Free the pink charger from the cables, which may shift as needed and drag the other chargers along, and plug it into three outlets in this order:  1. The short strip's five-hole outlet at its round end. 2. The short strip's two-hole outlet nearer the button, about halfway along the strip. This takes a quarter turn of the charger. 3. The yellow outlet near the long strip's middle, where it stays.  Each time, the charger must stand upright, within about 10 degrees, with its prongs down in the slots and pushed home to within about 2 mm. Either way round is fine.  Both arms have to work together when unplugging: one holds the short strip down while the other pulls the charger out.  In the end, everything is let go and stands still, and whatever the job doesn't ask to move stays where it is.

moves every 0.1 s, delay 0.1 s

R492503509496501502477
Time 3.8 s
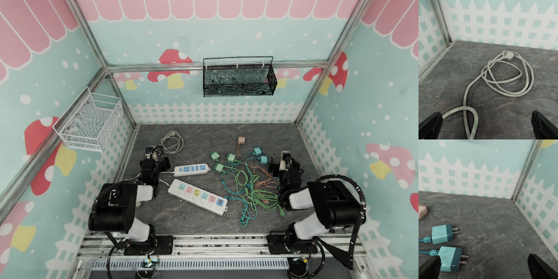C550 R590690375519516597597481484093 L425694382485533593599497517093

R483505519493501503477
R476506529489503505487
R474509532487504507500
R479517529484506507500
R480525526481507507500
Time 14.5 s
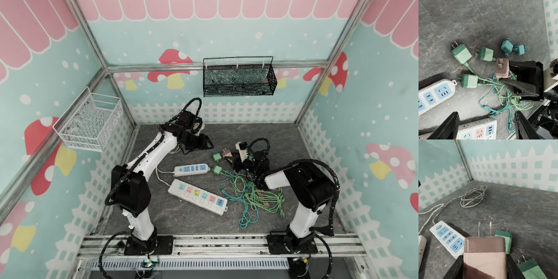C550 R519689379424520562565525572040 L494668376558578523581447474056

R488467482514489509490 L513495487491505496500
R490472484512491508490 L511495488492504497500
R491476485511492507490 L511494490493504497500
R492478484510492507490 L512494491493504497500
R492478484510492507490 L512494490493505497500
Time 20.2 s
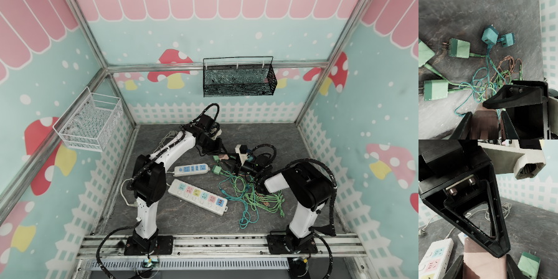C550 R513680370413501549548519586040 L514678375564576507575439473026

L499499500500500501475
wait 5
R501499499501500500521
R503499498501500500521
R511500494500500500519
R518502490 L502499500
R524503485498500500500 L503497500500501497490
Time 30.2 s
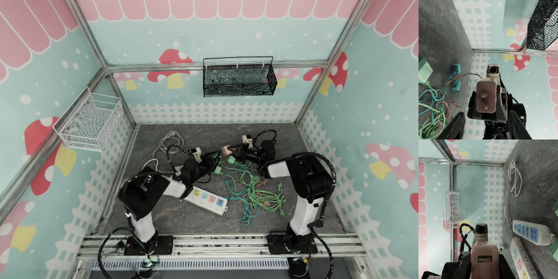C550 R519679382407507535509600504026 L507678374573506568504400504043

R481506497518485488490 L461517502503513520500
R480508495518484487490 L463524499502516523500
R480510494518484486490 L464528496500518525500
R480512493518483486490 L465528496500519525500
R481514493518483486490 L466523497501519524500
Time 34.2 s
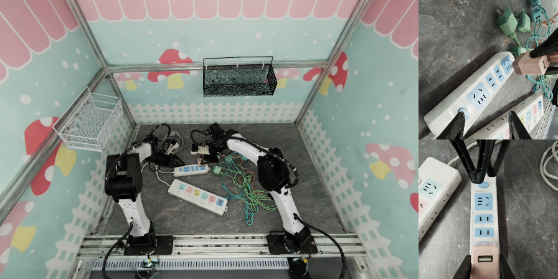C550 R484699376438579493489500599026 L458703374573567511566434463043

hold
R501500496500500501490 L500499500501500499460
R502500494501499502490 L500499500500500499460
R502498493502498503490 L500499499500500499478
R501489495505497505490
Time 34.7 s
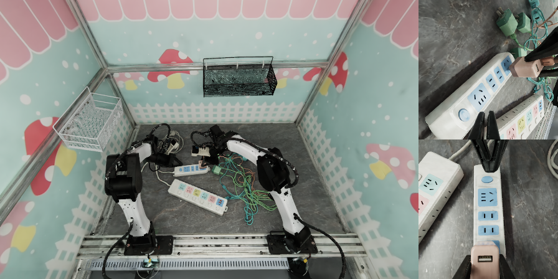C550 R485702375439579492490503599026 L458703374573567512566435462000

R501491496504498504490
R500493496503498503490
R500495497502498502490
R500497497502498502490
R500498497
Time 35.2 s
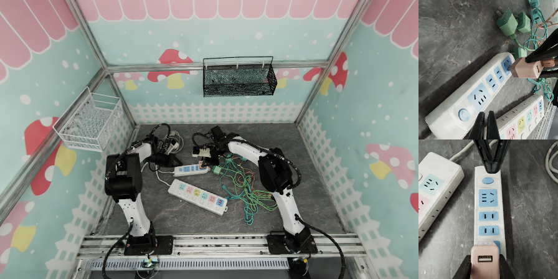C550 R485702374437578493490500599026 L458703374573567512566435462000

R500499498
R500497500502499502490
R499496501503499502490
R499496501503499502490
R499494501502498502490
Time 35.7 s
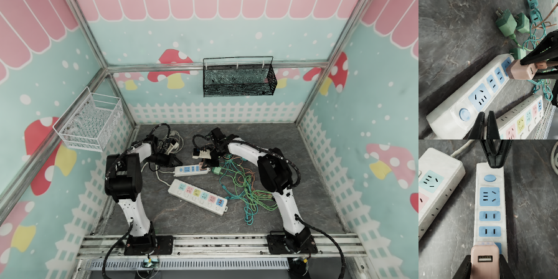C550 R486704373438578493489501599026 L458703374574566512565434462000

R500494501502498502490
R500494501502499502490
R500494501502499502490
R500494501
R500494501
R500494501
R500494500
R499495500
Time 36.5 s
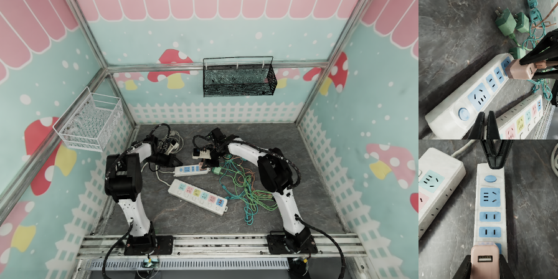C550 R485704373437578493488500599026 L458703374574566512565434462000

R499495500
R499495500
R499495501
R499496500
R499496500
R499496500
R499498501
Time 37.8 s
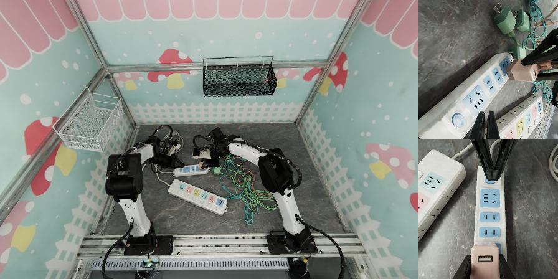C550 R485704373436577493488499599026 L462705373574566510564433462000

R503511500499502498490 L522520512502497501500
R504515499499503497490 L512523511501497501500
R505518499498503497490 L504525509500497502500
R509524497496503494490 L498527506500497502500
R512532495494504491490 L495527503499497502500
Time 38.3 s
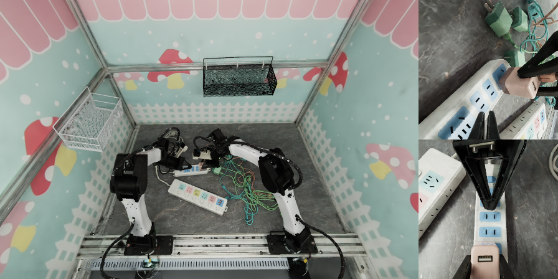C550 R485704373436576494488498599026 L470709373575565511563433460000

R513535494494504490490 L495522503499498503500
R515538493493504489490 L496517505499498503500
R516539493493503488490 L497514506499498503500
R516541492493503488490 L497513505499498503500
R517541492492503487490 L497513505499498503500
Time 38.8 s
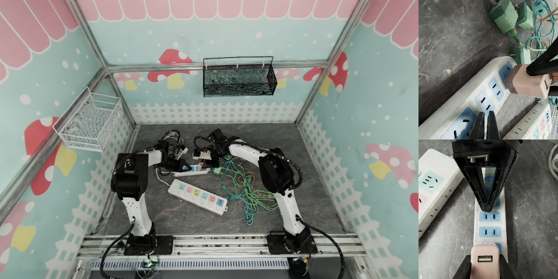C550 R485704373436576494489498599026 L470711372575565511563433460000

R517542492492504487490 L496513505499498503500
R517542492492503487490 L497512504499498502500
R517542493493503487490 L497511503499499503500
R517542492493503487490 L496511502499499503500
R516542493493503487490 L496510501498499504500
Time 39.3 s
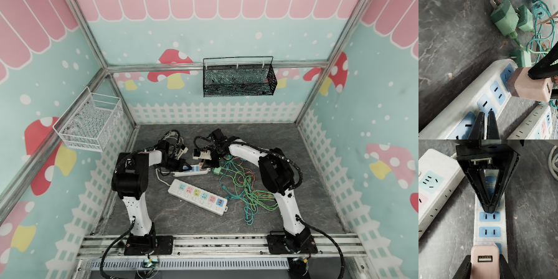C550 R485704373436576494489498599026 L470712373576564512562433460000

R517542493493503487490 L496510500498499504500
R517542492493503487490 L496510500499499504500
R516541493493503488490 L495510500499499504500
R515540492493503488490 L496510500499499504500
R513533494494503490490 L496510500499499504500
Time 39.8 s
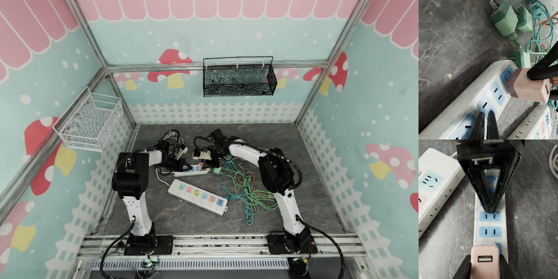C550 R486705373436577494489498599026 L470712374577563512562432460000

R510525495495502493490 L496510500499499504500
R508519496496502494490 L495509499499499504500
R508519496496502494490 L495509499499499504500
R507517497497502495490 L496509499499500504500
R506514498498502496490 L496509499499500505500
R505512498498501496490 L495509499499499505500
R503509499499501497490 L495509499499499505500
R502507499 L495509499499499505500
R503507499 L495509499499499505500
R503507500 L495509499499499505500
R502507499 L495509499499499505500
R503507499 L495509499499499505500
R503507499 L495509499499499505500
R503507499 L495509499499499505500
R503507499 L495509499499499505500
R503507499 L495509499499499505500
R503507499 L495509499499499505500
R503507499 L495510499499499505500
R503507499 L495509499499499505500
R503507499 L495509499499499505500
R503507500 L495509499499499505500
R501504500500501499490 L495509499499499505500
R500500500 L494510499499499505500
R497494502501500502490 L494510499499499505500
R494488504502500504490 L495509499499499505500
R493483505503500504490 L495509499499500505500
R492478506504500505490 L495509499499500505500
R491475506504500505490 L495509499499499505500
R491471507504500506490 L495509499499500505500
R491469507504500506490 L495509499499500505500
R490466506505499506490 L495509499499499505500
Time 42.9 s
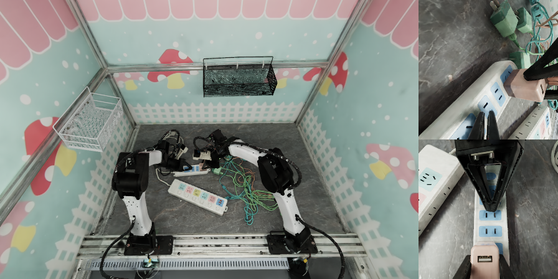C550 R486706373437577494490499599026 L470712374577563512562432461000

R491464506505499507490 L495509499499500505500
R491462506504499507490 L495509499499500505500
R490462505504499508490 L495509499499499505500
R490462505504498508490 L495509499499500505500
R489462505504498509490 L495509499499499505500
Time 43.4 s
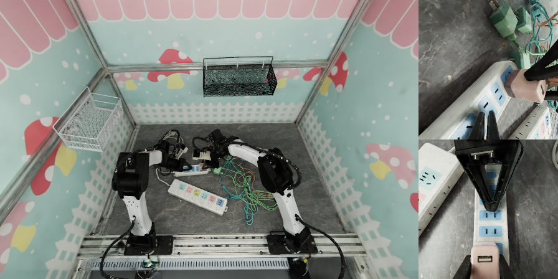C550 R486706373438579494490499600026 L471712374577563512562432460000

R489462505504498509490 L495509499499499505500
R488462505505498509490 L494509499499499505500
R488462505505498509490 L495509499499499505500
R488464505505498509490 L494509499499499505500
R488465506505498510490 L493510499498499505500
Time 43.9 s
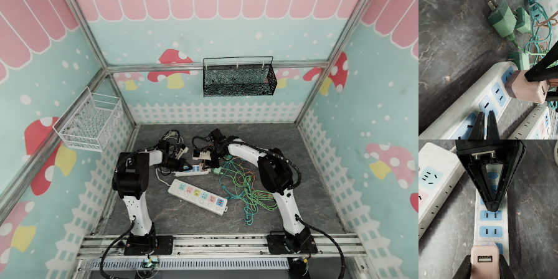C550 R486705372440579493490501600026 L471712374577562512561432460000

R488467505505498510490 L493511499498499505500
R488470505505498510490 L493511498498499506500
R488472504505498509490 L493512497498499506500
R489473504505498509490 L493513497498499506500
R489474504505498509490 L493513496498499506500
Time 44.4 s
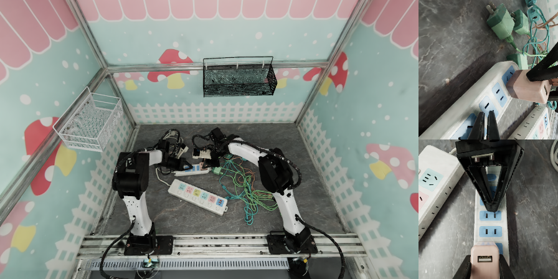C550 R486704373439579494491501600026 L471711375578562512560432459000

R490475504505498508490 L493513496497499506500
R490478503504498507490 L493514495497499506500
R491482501504498506490 L492516495497499507500
R499505500 L495509494497500504500
R510544497494503489490 L496509494497500504500
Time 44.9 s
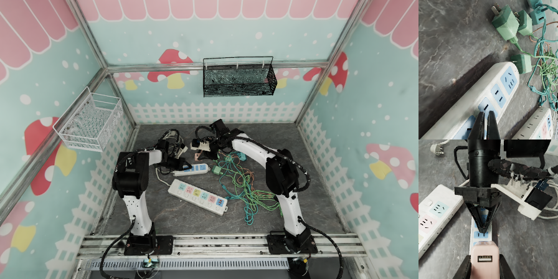C550 R480683375425566499488487598026 L470712375577563513562432460000

R515565497490504484490 L496509494497500504500
R516563499490505484490 L496509494497500504500
R514555500492505485490 L496509494497500504500
R512538502495504489490 L496509494497500504500
R508519503499503493490 L496509494497500504500
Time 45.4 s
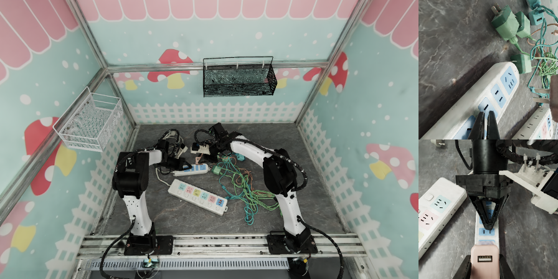C550 R482694374430571495488495599026 L470712375577563513562432460000

R504505503501502497490 L495509494497500504500
R502500503 L496509494497500504500
R501499502 L496509494497500504500
R500498501 L496509494497500504500
R500498500 L496509494497500504500
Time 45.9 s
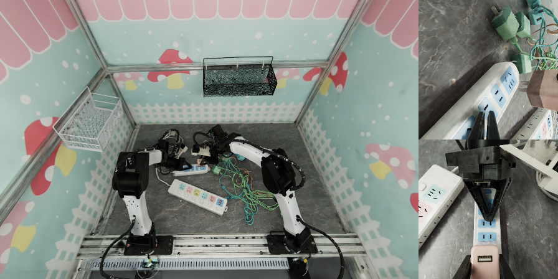C550 R484697374433574496490495599026 L470712375577563513562432460000

R499498500 L495509494497500504500
R499498500 L496509494497500504500
R499497500 L496509494497500504500
R499497500 L496509494497500504500
R499497500 L496509494497500504500
R499497500 L495509494497500504500
R499497500500501501490 L496503495498500504500
R498497500500503501490 L497496496498500503500
R496497501500509501490 L498489497499500502500
R494495501500515501490 L498482498
R492490503501521501490 L498477498500500500500
R488481505503524502490 L499473499
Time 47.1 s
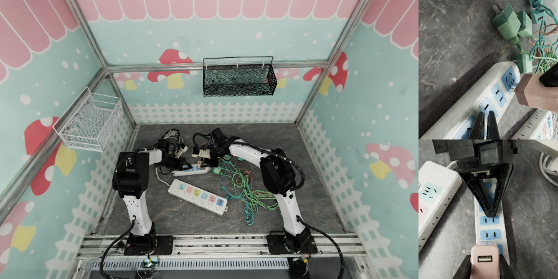C550 R484702373435576499499500600026 L470712375575565512563433461000

R488480509504527502490 L496473499
R489481511504529502490 L494472500502501497500
R490482513504530502490 L489473500503501497500
R491481514504531503490 L486473500503501497500
R491480514504531503490 L486474500503501497500
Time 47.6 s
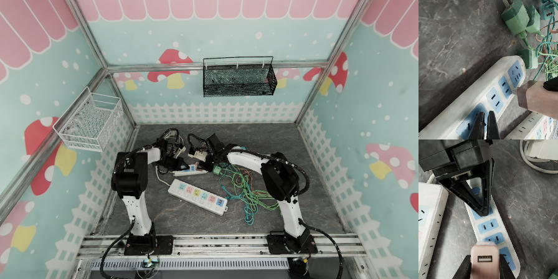C550 R480702371439578517528501596026 L466712374572568511567435465000

R492480513504531503490 L487476500504501497500
R492480515504532503490 L493478500504502496500
R493480515504533503490 L497480501505502495500
R494480514504533503490 L500481502505502495500
R493479514505532503490 L502482502504501495500
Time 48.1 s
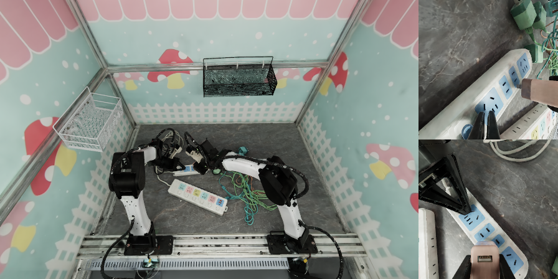C550 R477702371450579535558501581026 L461712374571570510568436465000

R493480514505532502490 L503483502504501495500
R494484514504532502490 L503483502503501495500
R496492513502532500490 L503483502503501495500
R498500512501533499490 L503483502503501495500
R500503510500533498490 L503483502503501495500
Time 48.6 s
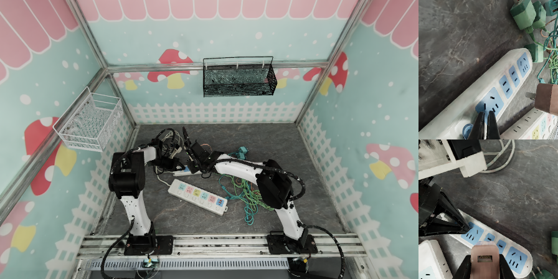C550 R473696373462577551582502557026 L460712374571570510568436464000

R501502508501533497490 L503483502503500495500
R502500507501531497490 L503483502503500495500
R504500507501530497490 L503484503503500495500
R507504506502525496490 L505484503504501495500
R510508505502521496490 L505485503504501496500
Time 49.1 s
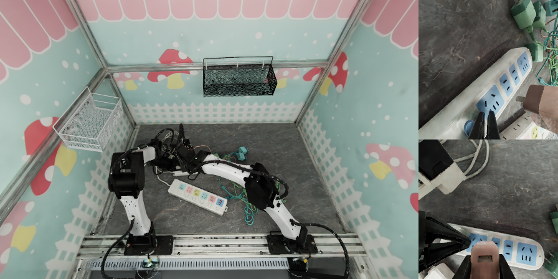C550 R469696374480579558596504527026 L460712373571569510568436465000

R511509503502515495490 L504488503503501496500
R510509504503510495490 L503492503502501498500
R507507505504507496490 L502497502
R505504505505505496490
R504504505505504496490 L501502499
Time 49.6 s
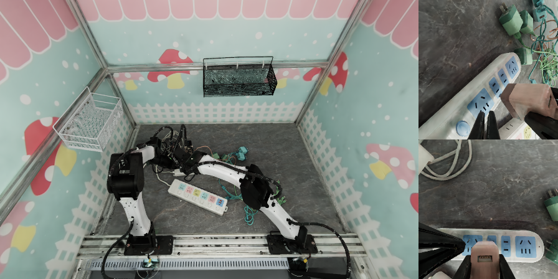C550 R470699373489580558599503514026 L461708374574566512565434462000

R504504505504503496490 L500502499
R504504505504502496490 L500502499
R504504505504502496490 L500502500
R504504505504502496490 L500502499
R503503505504502496490
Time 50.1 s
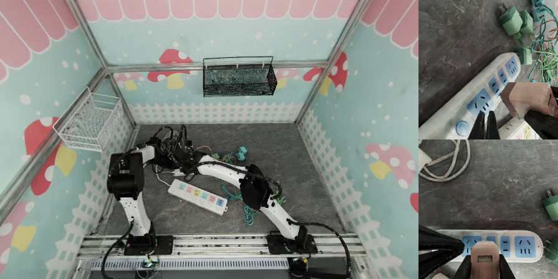C550 R471699374490580559599502513026 L461708374574566512565434462000

R502502503503501497490
R500499502 L500502500
R499495502
R499494502
R499495501
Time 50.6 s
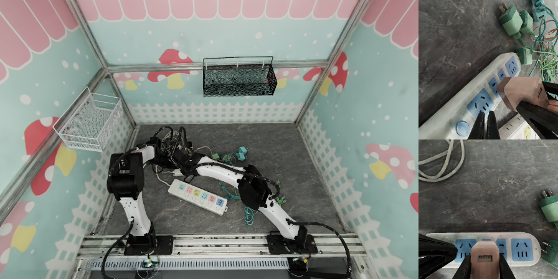C550 R471701375494579562599499511026 L461708374574566512565434462000

R499497500
R499498500
R499498500
hold
hold
hold
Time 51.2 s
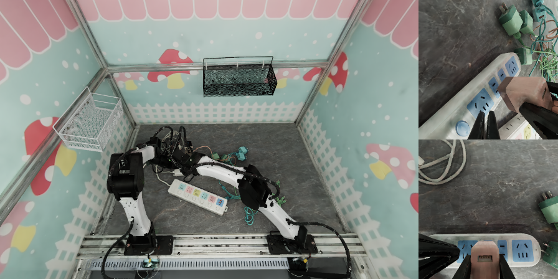C550 R471700375494578562599499511026 L461708374574566512565434462000

hold
R502500500 L501507500
R503500501501500500490 L503514501500499500500
R504500502 L502518500
R506500502502500500490 L501522497
R505498503 L501518495
R504496503 L500515495
R503495502 L499514495
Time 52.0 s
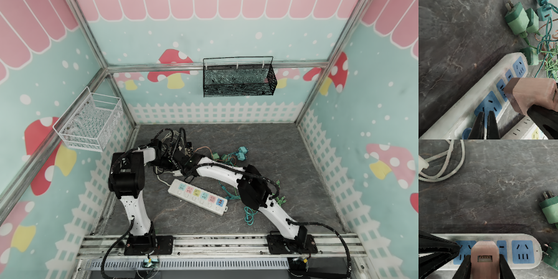C550 R471702375494578563599498512026 L461711375574566513565435461000

R503496500 L499514494
R503497500 L499513494
R503497500 L499513493
R503497500 L499513493497499501500
R502498500 L499513493497499501500
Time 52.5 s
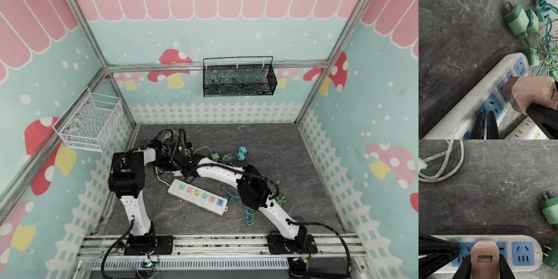C550 R472703375495577563599497512026 L461712375574565514565435460000

R502499500 L499513493497499501500
R501498500 L499513493496499501500
R502497500 L498513493496499502500
R502496500 L497512493496499503500
R502496499 L497512493496500503500
